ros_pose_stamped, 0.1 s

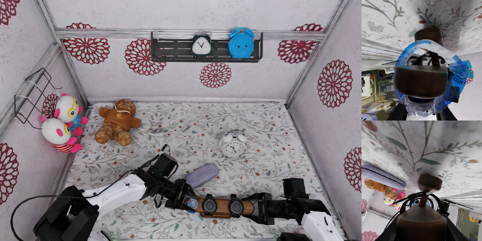R 145 -188 78, 24 75 -62, -95 6 -30, 51. L 149 5 111, -26 -81 -53, 91 -39 15, 34. Camera -113 64 882, 64 -2 -76, -1 -100 1
right_pose: {position: {x: 0.1451, y: -0.1883, z: 0.0779}, orientation: {x: -0.661, y: 0.609, z: 0.183, w: 0.398}}
right_gripper: {position: 0.0509}
left_pose: {position: {x: 0.1490, y: 0.0049, z: 0.1114}, orientation: {x: 0.749, y: 0.452, z: -0.365, w: 0.318}}
left_gripper: {position: 0.0344}

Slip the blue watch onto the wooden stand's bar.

right_pose: {position: {x: 0.1451, y: -0.1883, z: 0.0780}, orientation: {x: -0.661, y: 0.608, z: 0.182, w: 0.399}}
right_gripper: {position: 0.0457}
left_pose: {position: {x: 0.1517, y: -0.0044, z: 0.1096}, orientation: {x: 0.752, y: 0.457, z: -0.353, w: 0.319}}
left_gripper: {position: 0.0306}
